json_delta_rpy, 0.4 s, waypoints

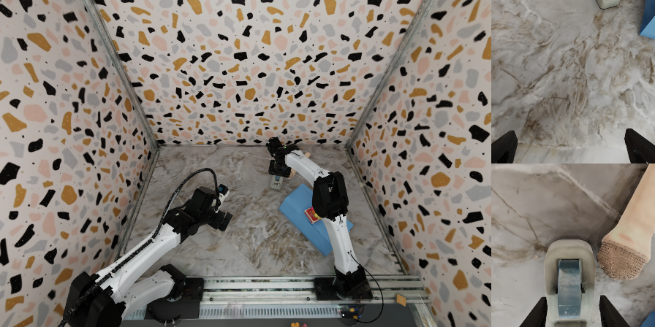R 494 -121 66, 32 -10 -94, -25 -97 2, 46. L 245 149 150, 54 -35 -77, -55 -84 0, 94. Camera -123 59 882, 64 -1 -77, -1 -100 1

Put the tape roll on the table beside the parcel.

{"right": {"position": {"x": 4.2, "y": 3.0, "z": -1.2}, "rotation": {"roll": 1.2, "pitch": -0.8, "yaw": 0.6}}}
